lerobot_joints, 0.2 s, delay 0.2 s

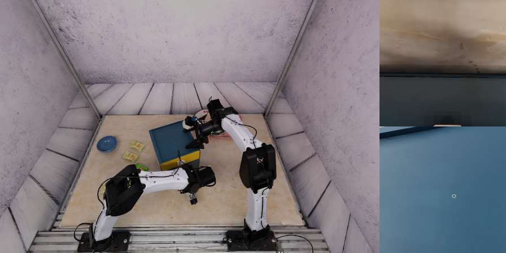R joints 17 115 106 -64 -57 -72, 375 -42 235, -8 85 -52, 99 12 4, 86. L joints -66 122 88 -52 -38 93, 270 -20 60, 59 22 -78, -38 93 -2, 50. Camera -126 -58 892, 66 0 -75, 0 -100 -1
{"right_j1.pos": 17.4, "right_j2.pos": 115.4, "right_j3.pos": 106.4, "right_j4.pos": -63.7, "right_j5.pos": -57.4, "right_j6.pos": -71.5, "right_grip.pos": 100, "left_j1.pos": -65.9, "left_j2.pos": 122.2, "left_j3.pos": 87.7, "left_j4.pos": -52.4, "left_j5.pos": -38.4, "left_j6.pos": 93.5, "left_grip.pos": 58}

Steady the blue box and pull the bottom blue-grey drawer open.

{"right_j1.pos": 17.2, "right_j2.pos": 117.6, "right_j3.pos": 105.6, "right_j4.pos": -65.4, "right_j5.pos": -54.0, "right_j6.pos": -70.9, "right_grip.pos": 100, "left_j1.pos": -65.6, "left_j2.pos": 123.8, "left_j3.pos": 86.9, "left_j4.pos": -51.3, "left_j5.pos": -36.5, "left_j6.pos": 93.6, "left_grip.pos": 57}
